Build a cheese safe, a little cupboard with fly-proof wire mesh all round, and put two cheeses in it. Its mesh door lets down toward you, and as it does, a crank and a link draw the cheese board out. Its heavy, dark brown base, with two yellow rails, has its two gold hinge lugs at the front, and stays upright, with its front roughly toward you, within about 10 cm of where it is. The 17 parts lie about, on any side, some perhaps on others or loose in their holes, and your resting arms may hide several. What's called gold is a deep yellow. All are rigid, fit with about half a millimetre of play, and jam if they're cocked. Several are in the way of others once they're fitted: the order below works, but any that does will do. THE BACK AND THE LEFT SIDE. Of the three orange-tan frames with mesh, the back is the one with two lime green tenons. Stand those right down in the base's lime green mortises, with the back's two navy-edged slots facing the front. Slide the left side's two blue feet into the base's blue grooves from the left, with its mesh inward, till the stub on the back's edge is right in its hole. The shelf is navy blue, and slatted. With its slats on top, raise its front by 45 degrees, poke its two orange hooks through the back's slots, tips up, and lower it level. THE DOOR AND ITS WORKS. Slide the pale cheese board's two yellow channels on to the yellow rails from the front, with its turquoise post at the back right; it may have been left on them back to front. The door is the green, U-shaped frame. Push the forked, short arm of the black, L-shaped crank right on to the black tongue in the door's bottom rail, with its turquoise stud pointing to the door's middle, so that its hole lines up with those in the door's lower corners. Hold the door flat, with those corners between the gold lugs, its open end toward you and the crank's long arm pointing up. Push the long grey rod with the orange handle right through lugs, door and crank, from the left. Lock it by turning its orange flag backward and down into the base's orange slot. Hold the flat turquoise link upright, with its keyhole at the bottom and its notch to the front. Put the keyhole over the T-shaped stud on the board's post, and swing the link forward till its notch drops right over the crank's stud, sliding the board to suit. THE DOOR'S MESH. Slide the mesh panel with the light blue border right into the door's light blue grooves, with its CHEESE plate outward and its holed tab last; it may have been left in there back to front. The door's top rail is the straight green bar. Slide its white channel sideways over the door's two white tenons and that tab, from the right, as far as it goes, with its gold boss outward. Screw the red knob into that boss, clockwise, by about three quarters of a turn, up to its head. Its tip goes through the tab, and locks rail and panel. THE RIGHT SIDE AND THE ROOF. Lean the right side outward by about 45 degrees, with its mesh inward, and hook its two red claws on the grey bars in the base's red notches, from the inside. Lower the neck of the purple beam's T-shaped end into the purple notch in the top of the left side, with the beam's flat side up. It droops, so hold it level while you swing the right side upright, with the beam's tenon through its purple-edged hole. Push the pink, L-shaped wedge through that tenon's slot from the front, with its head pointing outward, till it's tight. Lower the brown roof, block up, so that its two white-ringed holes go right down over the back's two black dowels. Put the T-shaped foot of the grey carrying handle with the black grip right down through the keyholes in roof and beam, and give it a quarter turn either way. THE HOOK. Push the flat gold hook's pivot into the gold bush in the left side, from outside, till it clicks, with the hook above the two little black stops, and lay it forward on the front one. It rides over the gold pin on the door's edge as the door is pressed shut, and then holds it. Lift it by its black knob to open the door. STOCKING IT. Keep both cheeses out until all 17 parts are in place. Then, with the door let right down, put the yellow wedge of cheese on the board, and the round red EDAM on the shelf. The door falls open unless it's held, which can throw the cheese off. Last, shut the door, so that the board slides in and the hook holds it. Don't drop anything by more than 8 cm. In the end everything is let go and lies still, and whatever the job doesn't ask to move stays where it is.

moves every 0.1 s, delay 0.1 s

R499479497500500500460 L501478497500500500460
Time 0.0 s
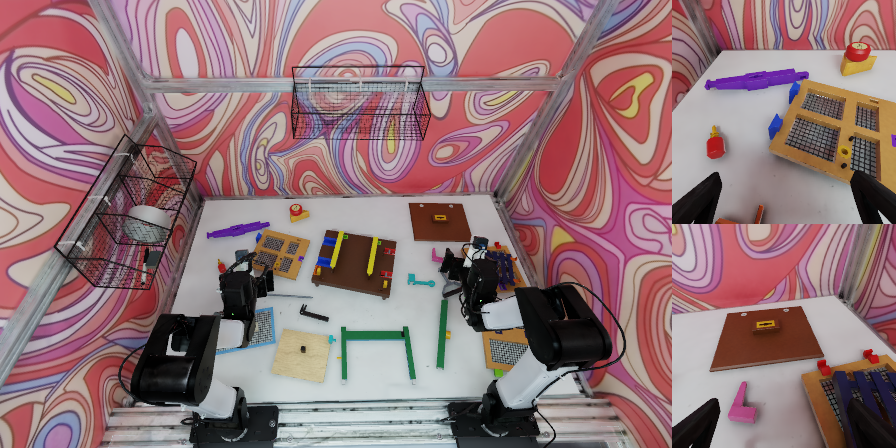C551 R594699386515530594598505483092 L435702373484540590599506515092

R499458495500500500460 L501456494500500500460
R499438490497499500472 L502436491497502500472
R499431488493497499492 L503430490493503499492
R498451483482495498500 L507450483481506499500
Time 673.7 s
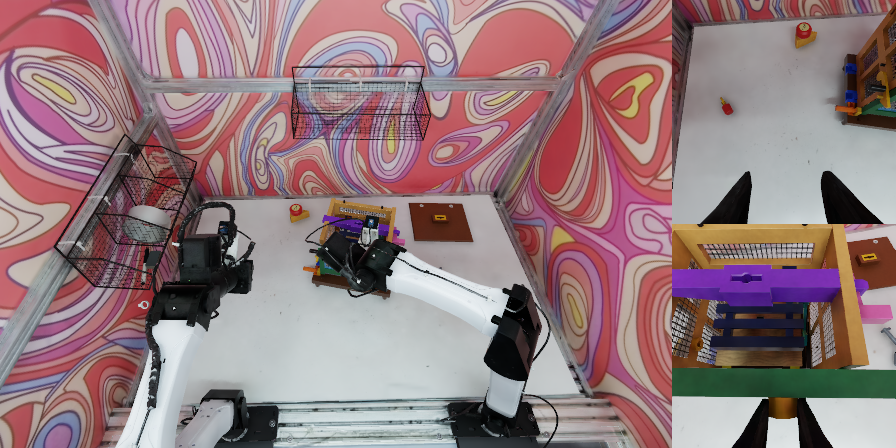C551 R517672363512572568598503480021 L442661349504571570600500495048

R491502501
R492502501
R493502501499500497490
R492502502499500497490
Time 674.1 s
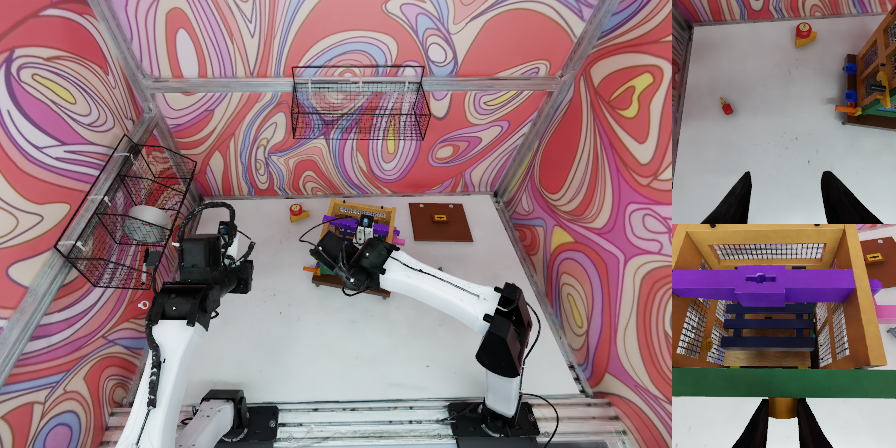C551 R514672363512572569598503480021 L442661349504571570600500495048

R496503501499500497490
R500503499
R502503499
R502502499
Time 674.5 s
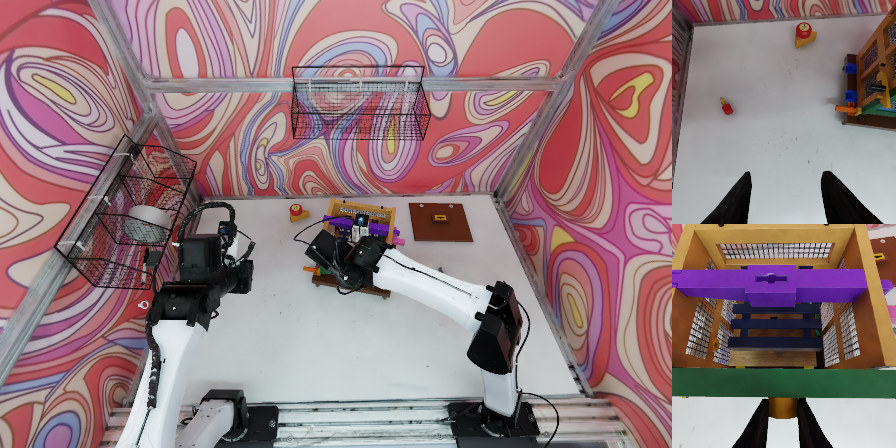C551 R512672364512572568598503479021 L442661349504571570600500495048

R502502499
R502502499
R502502500
R502502500
R502502500
R501502500
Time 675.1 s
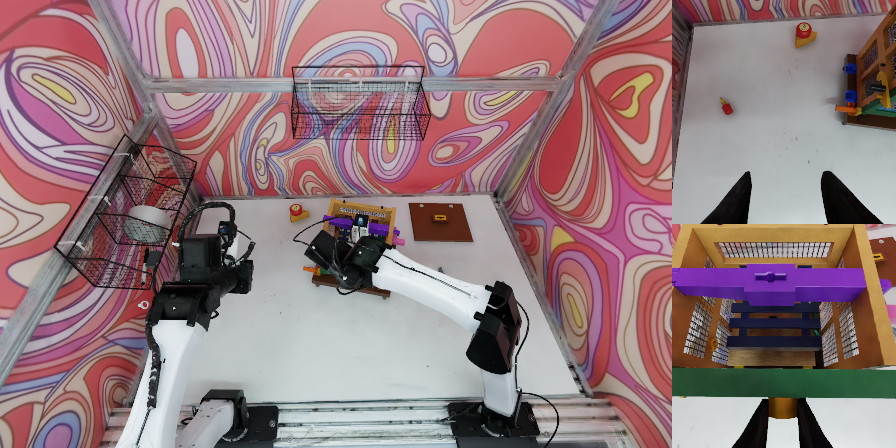C551 R512672364513572568598501479021 L442661349504571570600500495048

hold
hold
hold
hold
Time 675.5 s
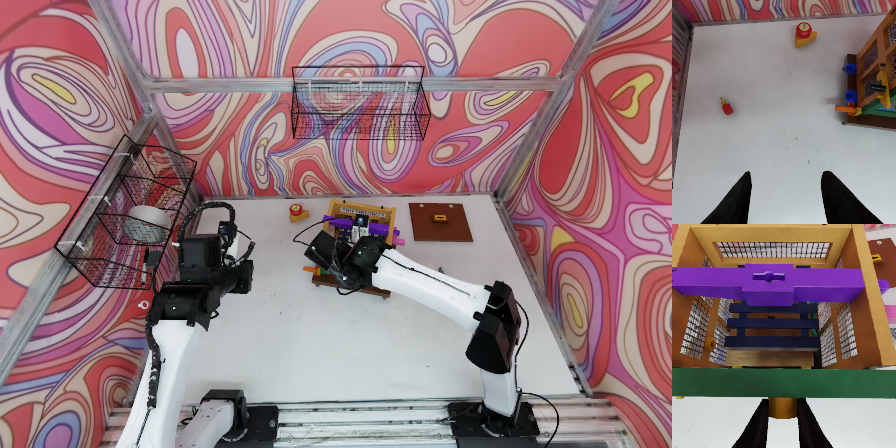C551 R512672364514572568598501479021 L442661349504571570600500495048

R494500500500499501490
R488499501501498503490
R483499501501498505490
R479498501501498506490
R479498502501498506490
R479499501501498506490
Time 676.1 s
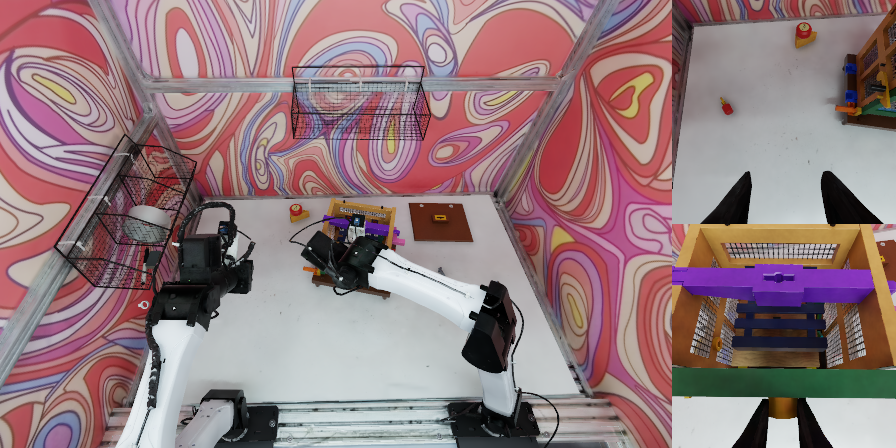C551 R510672364514571569598501480021 L442661349504571570600500495048

R479498500500498506490
R479498500500498506490
R480499500500498506490
R481499500500497507490
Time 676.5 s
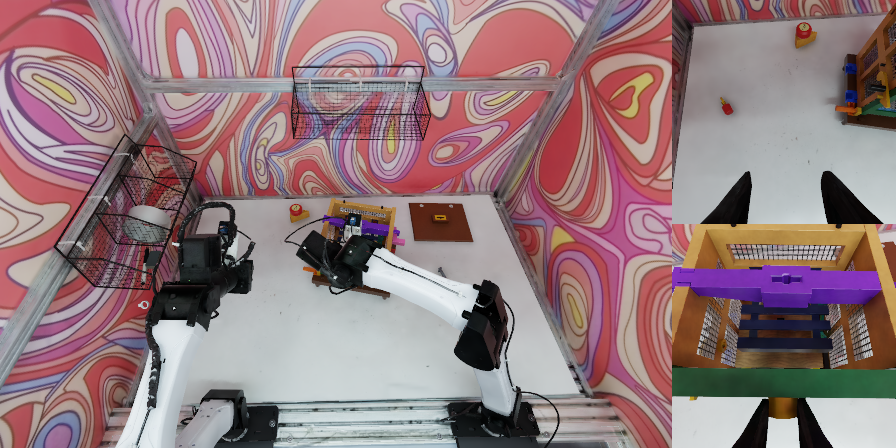C551 R509672365515571569598500479021 L442661349504571570600500495048

R484499500500498506490
R488499501500498505490
R491500501500499504490
R493500501500499503490
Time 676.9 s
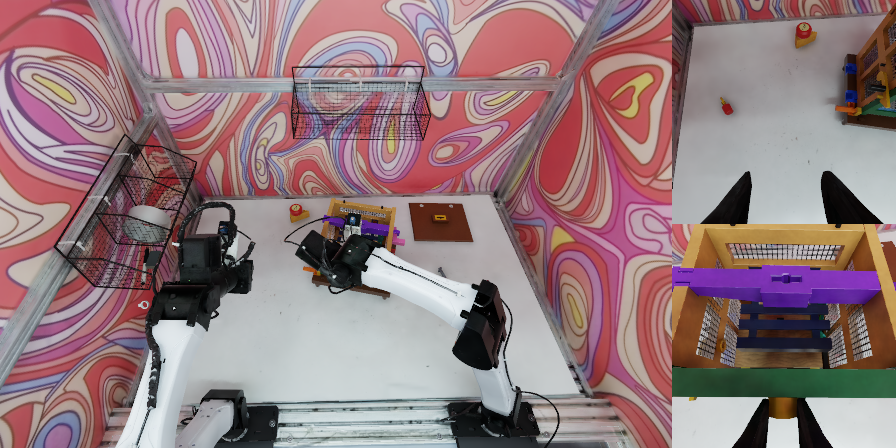C551 R509672365515571568598499479021 L442661349504571570600500495048

R496500501500500502490
R499501502500500501490
R499501502
R498501501
R498501501
R498501501
R498501502
R498501502
R498501501
R499501501
R498501501
R498501501
R498501501
R499501501
R498500501
R498501501
R498501501
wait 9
R499500500500500501527 L495512492499496500500
R498500500499500501527 L490524485499492500500
R499500499499500501522 L487530481499490500500
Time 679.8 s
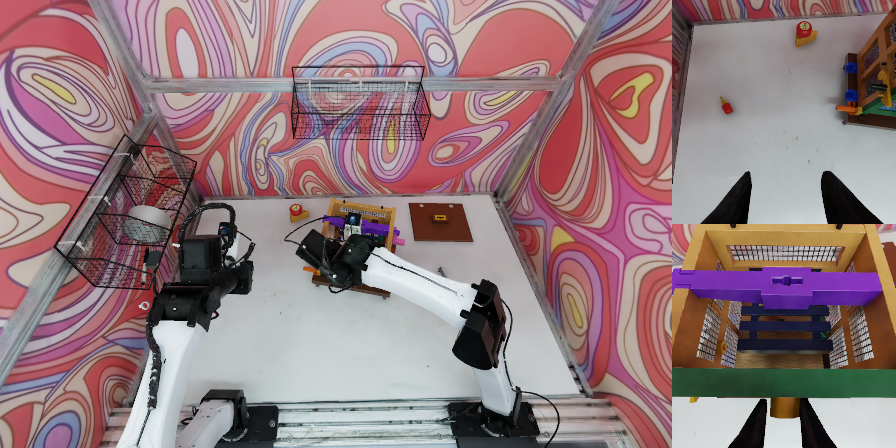C551 R508672365514571569598501479035 L442663348503572569600500495048

R502490487 L482530488500487500500
R502478476 L479528499502486500500
R501469467498499498500 L477531504502485500500
R514469467493497497500 L477531511502485500500
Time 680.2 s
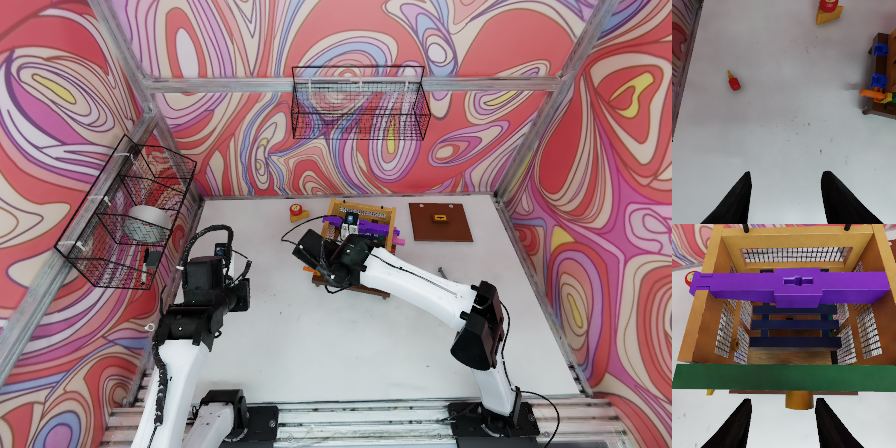C551 R504667362510571570598505481046 L436677343494575566600500508048

R531475472489496496500 L476528516503485500500
R540478477486495496500 L477523520504486500500
R544477483486493500460 L477523523505487500500
R542479487487489502460 L477524526505487500500
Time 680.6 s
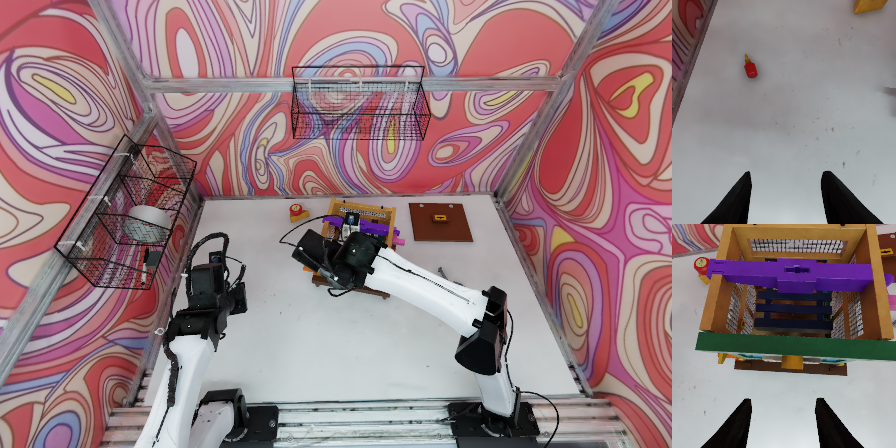C551 R507663357507576564599504484036 L431687346487576564598500520048

R537487489487488502475 L478521527505488501500
R529491492489485503500 L477518531506488501500
R522494493490483505500 L477517534506488501500
R520495493491483505500 L478516533506489501500
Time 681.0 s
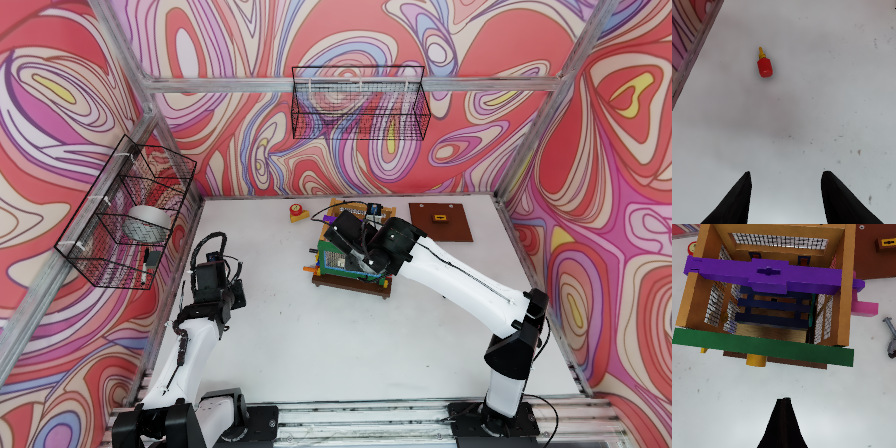C551 R517660356499583555600506492000 L424697353480576561595500531048

R518491494494482507500 L478516534506489501500
R516490495496482508500 L478514537506489502500
R515491494497482508500 L478511537506489502500
R513490496499481509500 L479506542507490502500
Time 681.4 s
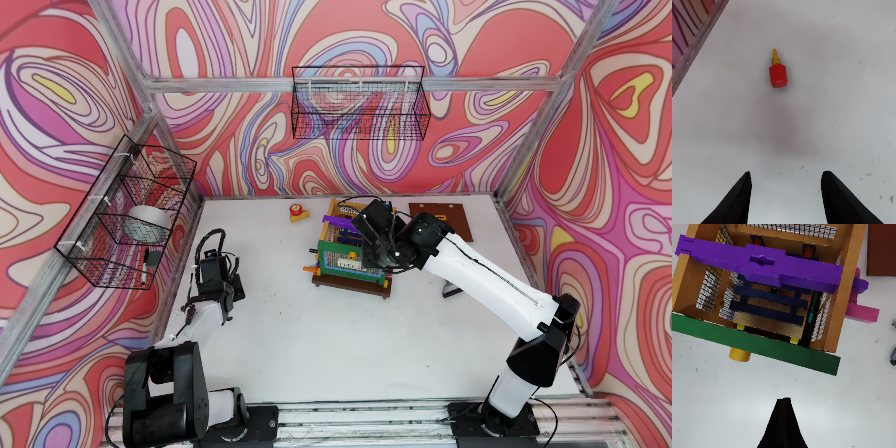C551 R523661357487587548599512505000 L419707361474577558592501540048

R512491496501480510500 L478501547508490502500
R511491496502481509500 L479500546508491502500
R511490497504479510500 L485498532506493502500
R511488498507477512500 L490494517505495502500
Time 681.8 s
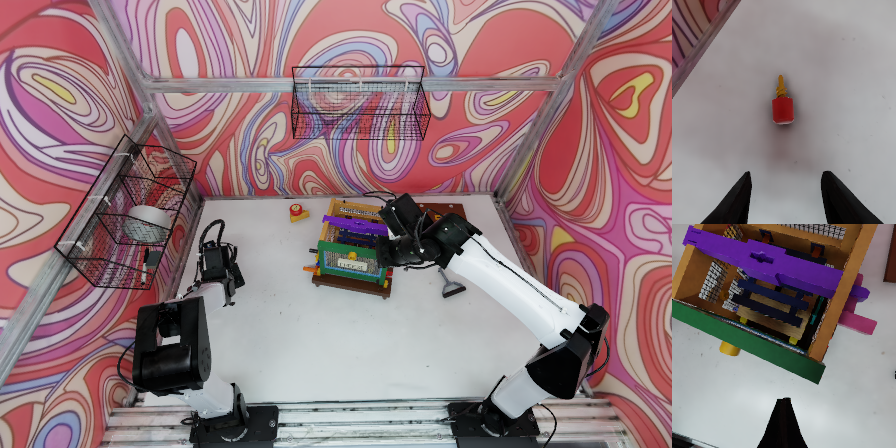C551 R528661358474586545596519519000 L414712373469575558589501546048

R512491498509475512500 L494492508504497501500
R511489498511474513500 L495493506503498501500
R507488497514474513500 L496494506502498501500
R505489497516474512500 L496494505
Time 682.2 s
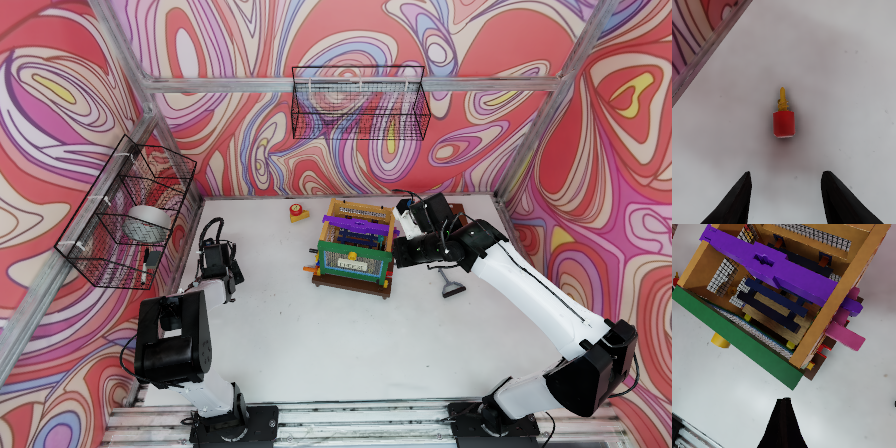C551 R535663361456579543588528539000 L413712375467574559588500548048

R503490496518474512500 L497495505
R503489496520475511500 L498498502
R503490496522476511500
R502489495523476510500
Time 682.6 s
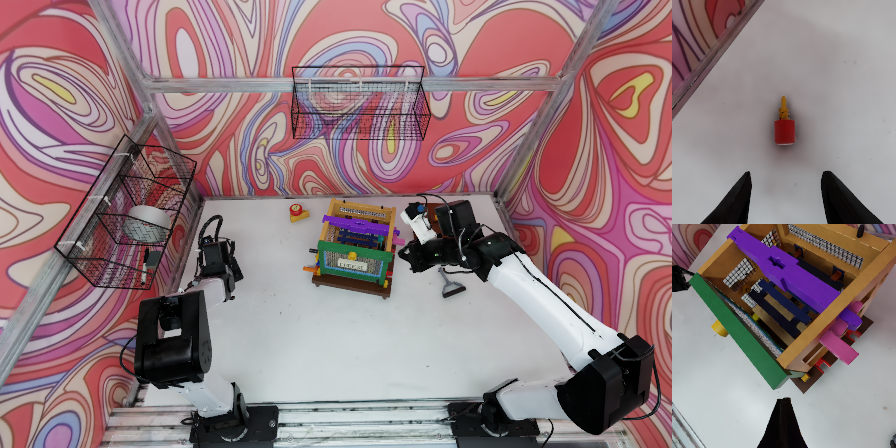C551 R538665361443570543578529556000 L412710376466573560587500549048

R501490495524477510500
R500491495525477509500
R499494494526478509500
R498495494526480508500
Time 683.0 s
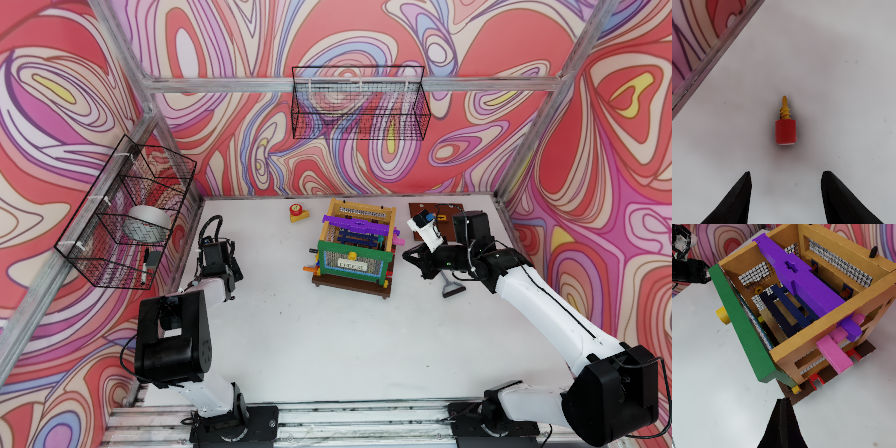C551 R542669362430557543563521575000 L412710376466573560587500549048

R496491493522484507500
R494488495519487506500
R494487496517489505500
R496491496514491504500
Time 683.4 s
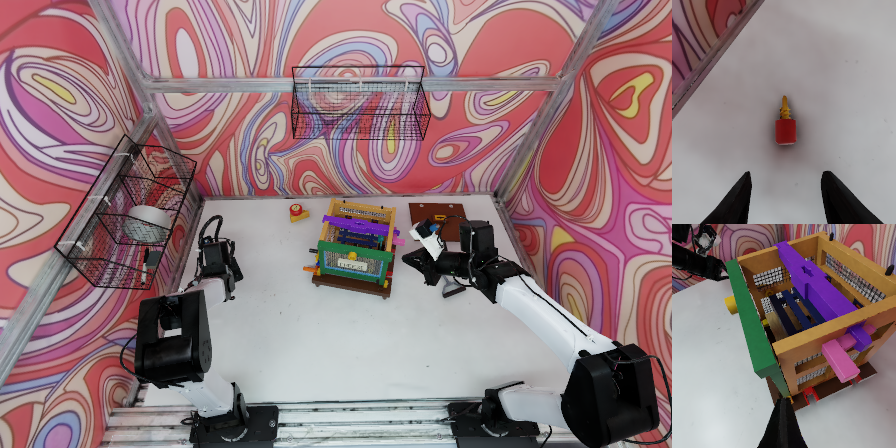C551 R541672362424548543554512583000 L412710376466573559587500549048

R497496495511492503500
R497498495510493503500
R498500496509493503500
R498502496507494503500
